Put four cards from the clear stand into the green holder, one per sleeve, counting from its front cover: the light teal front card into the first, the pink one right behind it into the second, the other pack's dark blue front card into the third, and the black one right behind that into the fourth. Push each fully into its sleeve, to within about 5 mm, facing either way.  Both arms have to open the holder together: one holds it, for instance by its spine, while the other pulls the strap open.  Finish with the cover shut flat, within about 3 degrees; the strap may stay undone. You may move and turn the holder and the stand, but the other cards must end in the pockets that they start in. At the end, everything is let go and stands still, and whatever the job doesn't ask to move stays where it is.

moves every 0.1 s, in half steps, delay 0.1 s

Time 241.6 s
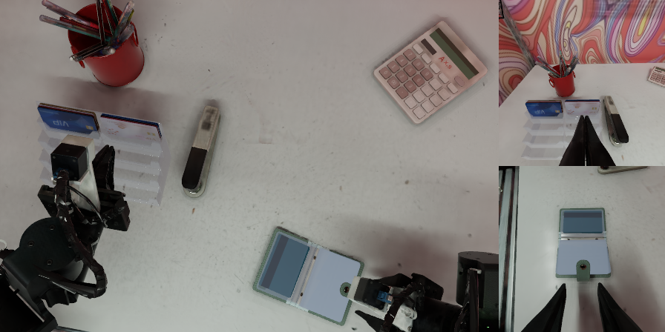C577 R539697245439575524539503592043 L451665294517533593598501482000

R498498502 L501546504493500503500
R498498502 L498542502493500503500
L498536500493502503500
L498532498493502503500
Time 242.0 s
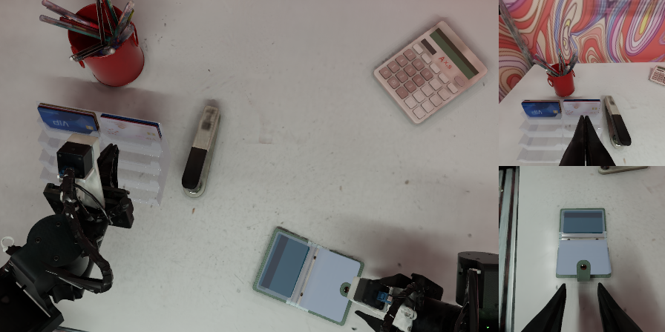C577 R539697245439575524539503592043 L451667295517533593598501482000

L497536496493502505500
L497536494491502506500
L497538494491500506500
L497532494493500503500
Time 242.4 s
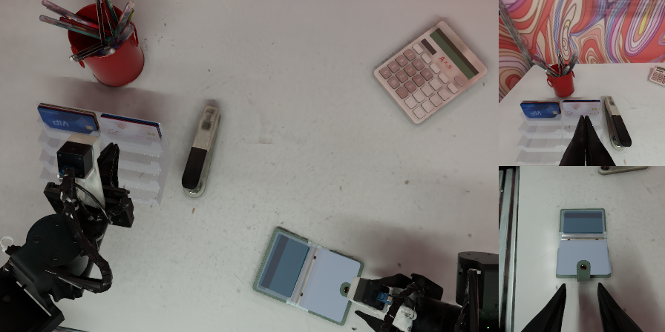C577 R539697245439575524539502592043 L451668295517533593598501482000

L497520496
L500508498
hold
hold
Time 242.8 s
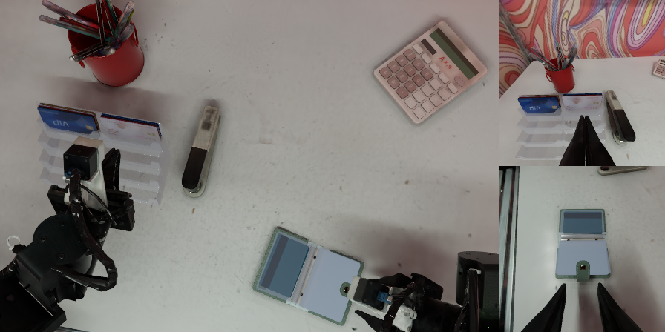C577 R539697245439575524539502592043 L451671295516536592598503481000

hold
L502502520
L505504538
L504500534
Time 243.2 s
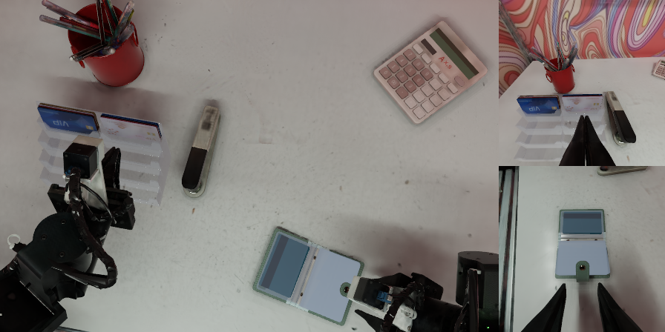C577 R539696245439575525539502592043 L450673296516537591598503482000

L513484538
L521464543511504494500
L519466547509502496500
L517472533508504498500
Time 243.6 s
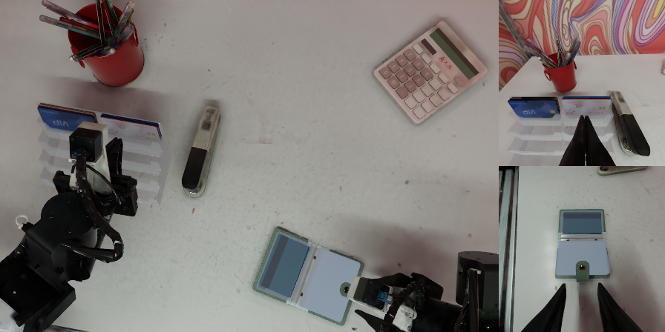C577 R539696245439575525539502592043 L450676301514540591599503483000

L514470528508504498500
L511474526508504498500
L512476530508502498500
L512478530506502499500
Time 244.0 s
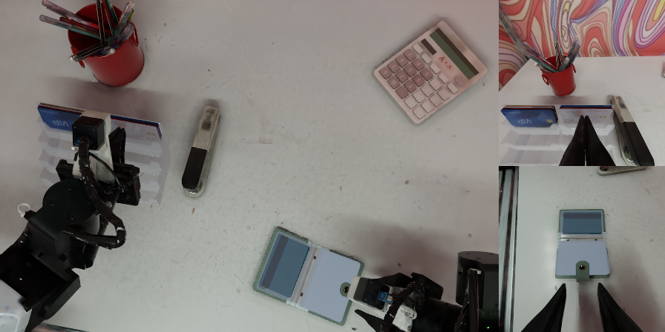C577 R539696245439575525539502592043 L451676304515539591599502483000

L514476530508502498500
L512474530508502498500
L510476522508502498500
L509476517506502499500
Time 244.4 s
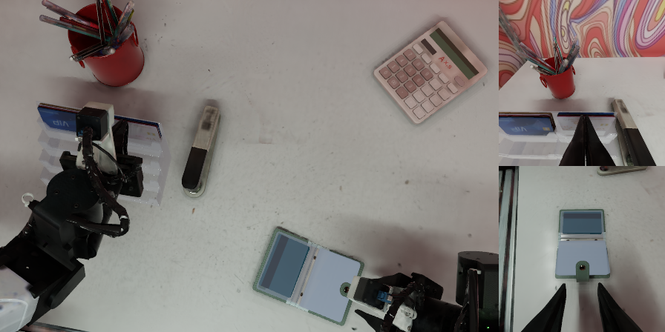C577 R539696245439575525539502592043 L452676307515539591599502483000

L509474513506502501500
L509476513506502501500
L508478511506502501500
L506480511
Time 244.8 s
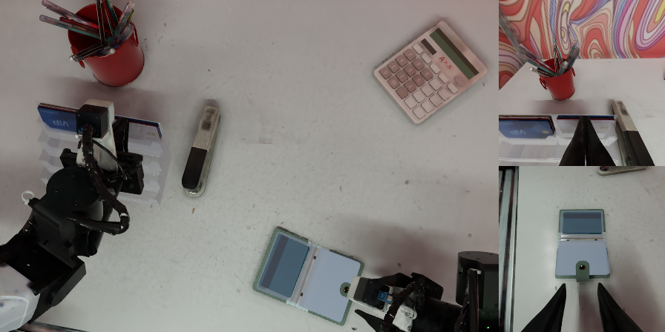C577 R539696245439575525539502592043 L452675308515539591599501483000

L506482509
L505488505
L503496504
hold
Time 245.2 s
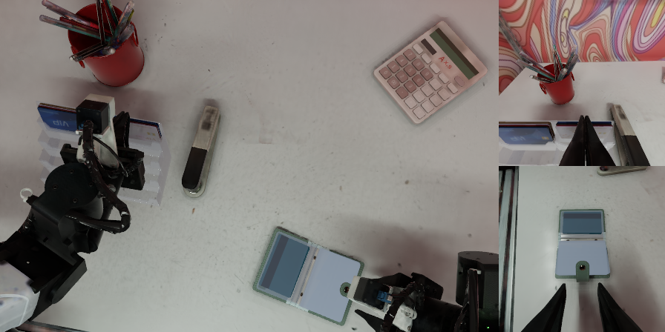C577 R539696245439575525539502592043 L453673309516536592598502482000

hold
hold
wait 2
L500504500
L500508500
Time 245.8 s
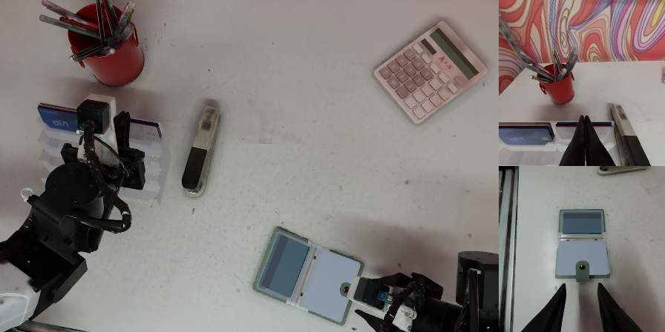C577 R539696245439575525539502592043 L453673309516536592598502482000

L500512500
L500516500
L498518498
L498522498
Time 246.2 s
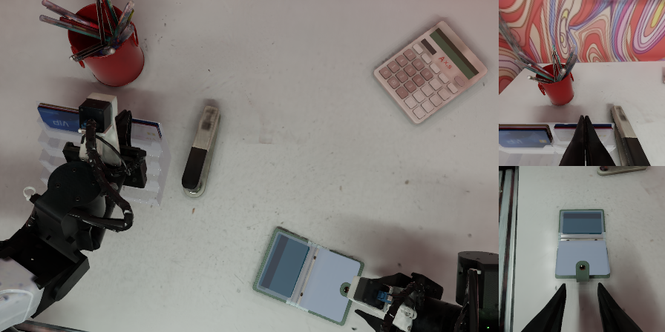C577 R539696245439575525539502592043 L453674310516536592598502482000

L497520496
L495518493
L492516491
L492516491
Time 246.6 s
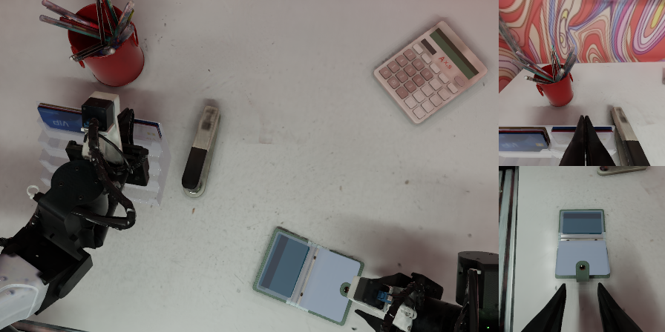C577 R539696245439575525539502592043 L454674311516535592598502482000

L492518489
L492518489
L492516491
L495510495
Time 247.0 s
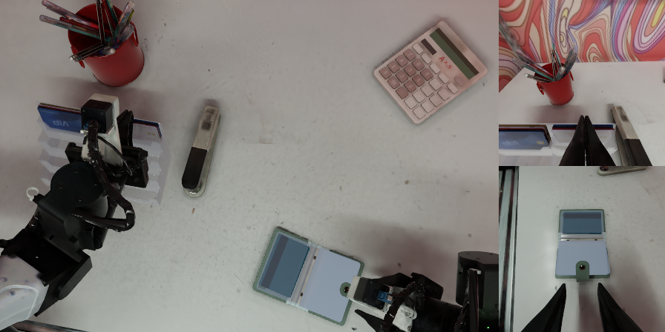C577 R539696245439575525539502592043 L453675310516536592598502482000

L497504496
L499504496
L499504496
L500504498
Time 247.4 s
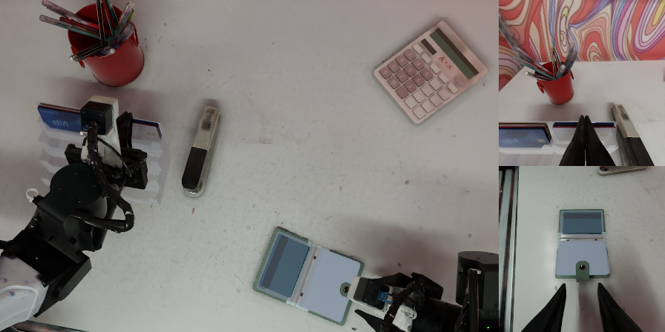C577 R539696245439575525539502592043 L453676310516536592598502482000

L500504498
L500504498
L500504498
L500504498
L500504498
L500504498
L500504498
L500504498
L500504498
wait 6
L500504498
L500506498
L498506498
L498506498
L498506498
L500506498
L500506500
L500506500
L500506500
L500506500
L500506500
L500506500
L500504500
L500504500
L500504500
L500504500
L500504500
L498504498
L498504498
L500504498
L500504498
L500504498
L498504498
L500504498
L500504498
L500504498
L498504498
L498504498
L500504498
L499504494
L498504492
L496504489
L493504487
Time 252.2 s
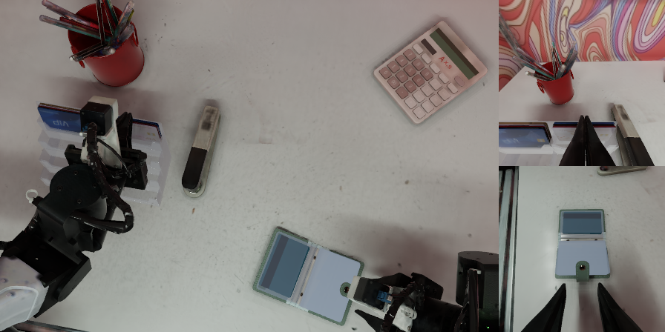C577 R539696245439575525539502592043 L453676310516535592598502482000

L493504485
L495506485
L495506485
L495506485
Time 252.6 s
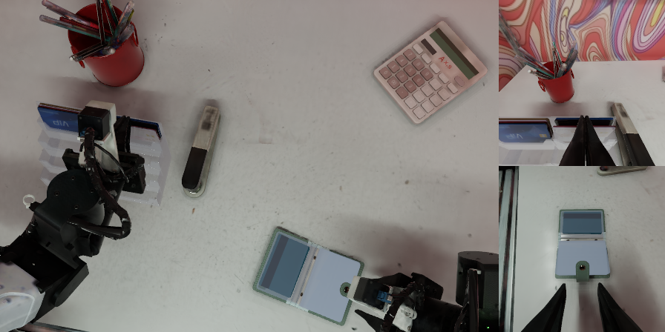C577 R539696245439575525539502592043 L453676308516535592598502482000

L495506483
L495506483
L495506487
L497506493
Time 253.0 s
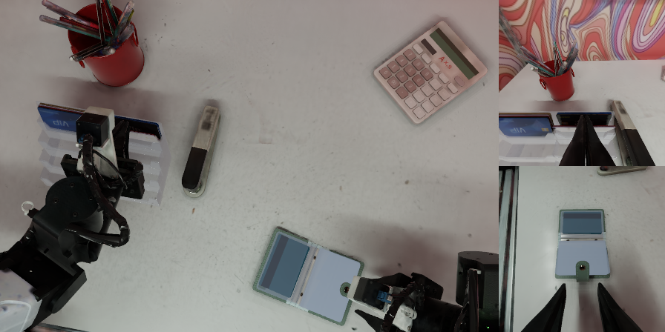C577 R539696245439575525539502592043 L452676306516535592598502482000

L497506496
L497506496
L497506496
L497506496
L497506496
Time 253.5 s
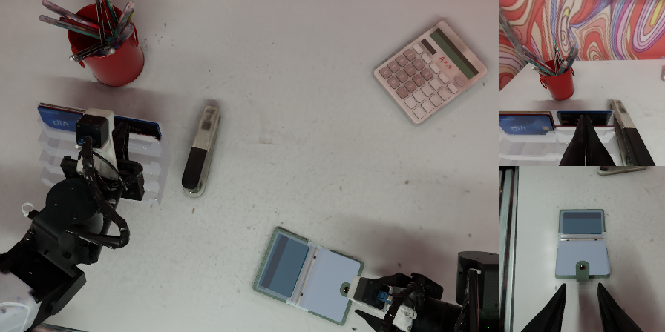C577 R539696245439575525539502592043 L452676306516535592598502483000

L497506496
L498504502
L499502506
L500502512
L501502518
L506500519
L504498520
L503492516
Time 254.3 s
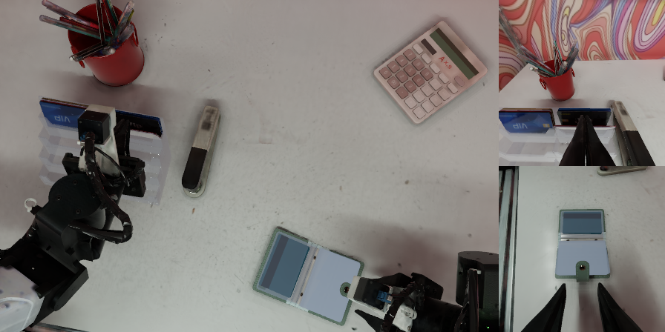C577 R539696245439575525539502592043 L452676307515536592599502483000

L502484512
L502484510
L502484508
L502484510
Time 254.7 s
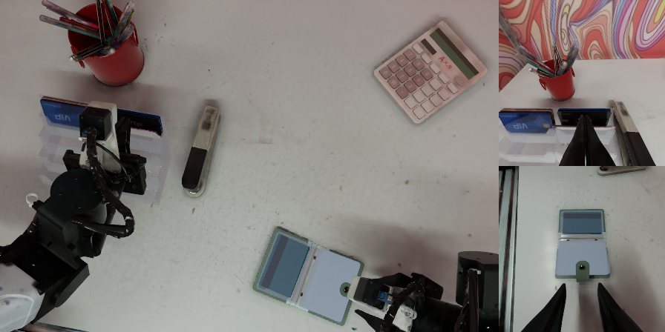C577 R539696245439575525539502592043 L453676308514537592599503483000

L502484510
L502484510
L502484510
L502484510
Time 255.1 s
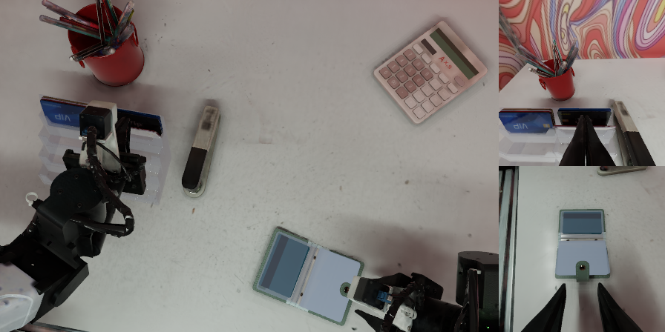C577 R539696245439575525539502592043 L453676308515538591599503483000

L502484508
L503484506
L503486506
L503486506
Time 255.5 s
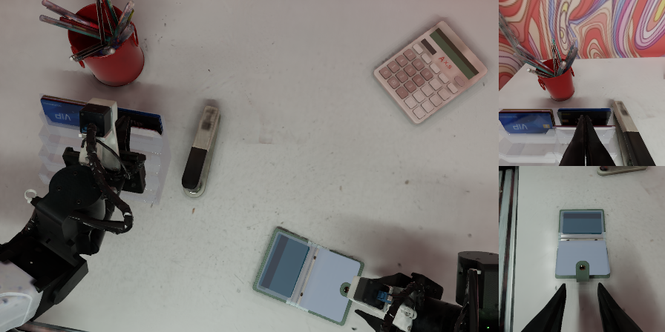C577 R539696245439575525539502592043 L453676308515539591598503482000

L503486506
L503486506
L503486506
L503486506
L503486504
L503486504
L503486504
L503486504
L503488504
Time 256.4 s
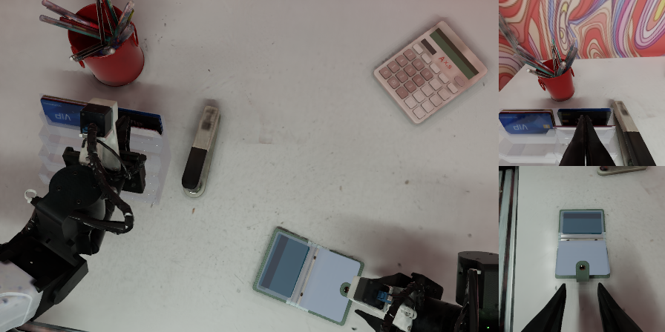C577 R539696245439575525539502592043 L453676308515538591598503482000

L503488504
L503488504
L503490504
L503490504
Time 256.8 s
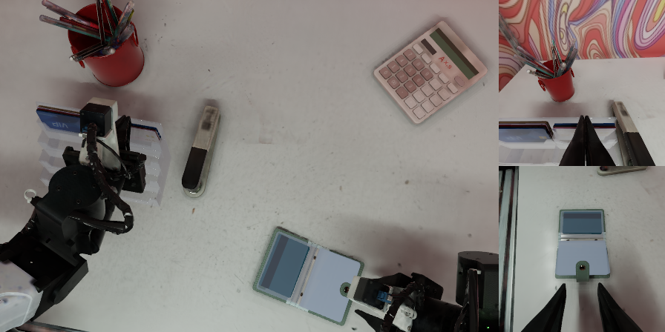C577 R539696245439575525539502592043 L453676308515538591598503482000

L503490504
L502492502
L500494502
L500496500
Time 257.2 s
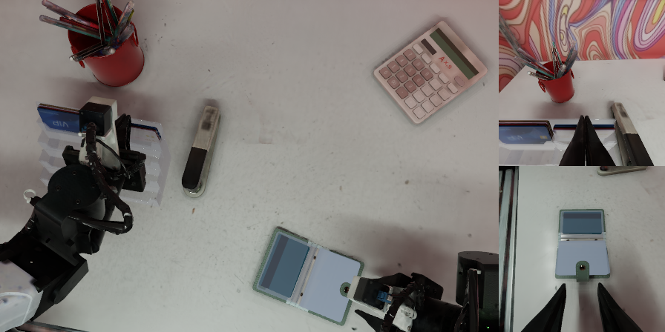C577 R539696245439575525539502592043 L453675309516537592598502482000

hold
hold
hold
L499490496
L499482494
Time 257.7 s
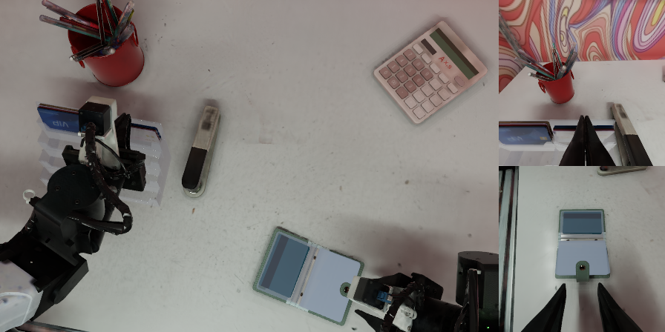C577 R539696245439575525539502592043 L453674309516536592598502482000

L496482480
L492494471
L491510465491500506500
L489524465489498506500
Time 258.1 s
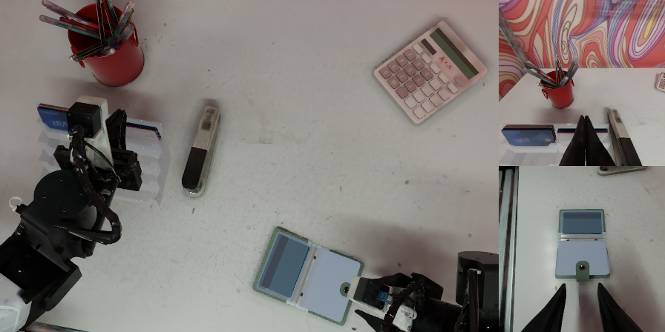C577 R539696245439575525539502592043 L453667307517531594598500482000

L487538466485498509500
L485546466483496509500
L483546467483496509500
L483544467485496509500
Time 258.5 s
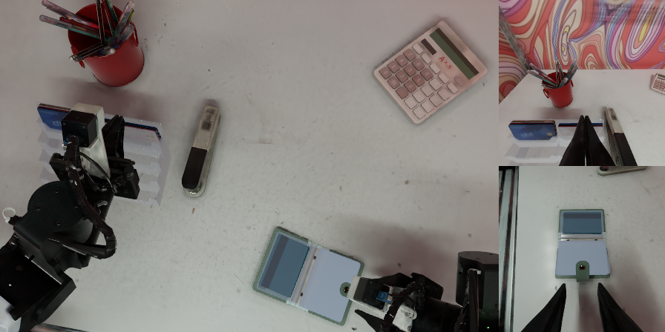C577 R539696245439575525539502592043 L453665304518530594598499481000

L483542467485498509500
L487544474487498509500
L486544480487498509500
L489546484485496509500
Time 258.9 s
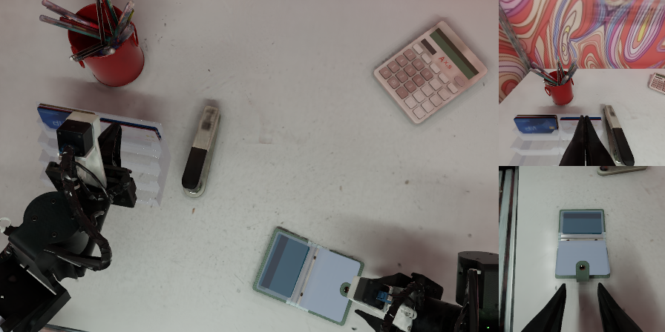C577 R539696245439575525539502592043 L453665302518530594598499481000

L489544486487496509500
L489542488487498509500
L489540488487498509500
L492536489489498508500
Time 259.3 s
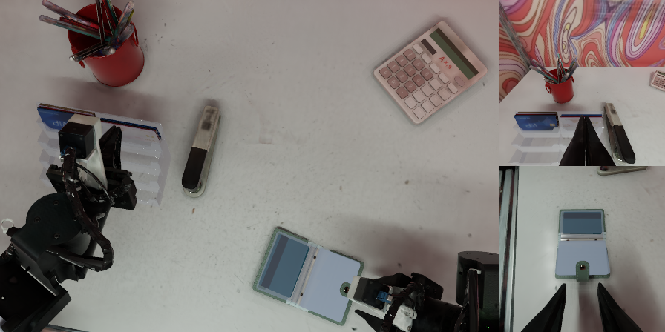C577 R539696245439575525539502592043 L452666301517532593598500482000

L493526493493498505500
L497514496
L500508498
hold
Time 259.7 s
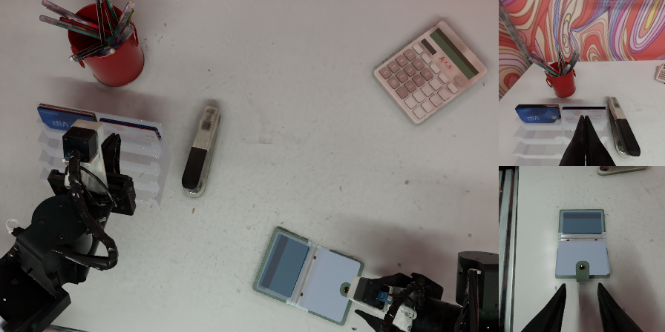C577 R539696245439575525539502592043 L451670300516536592598502483000

hold
hold
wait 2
L502516510
L503532518
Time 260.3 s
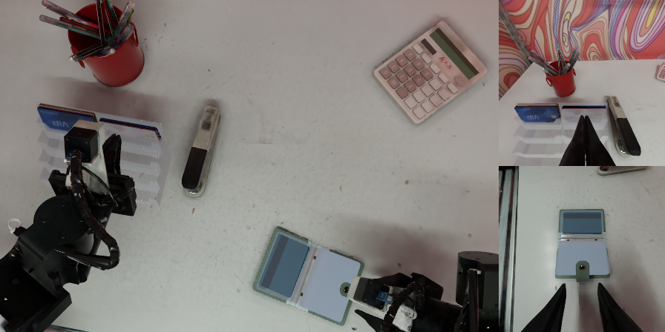C577 R539696245439575525539502592043 L451671300515537592598503483000

L503530518
L506512521507502495500
L509492525512502489500
L509492527512502489500
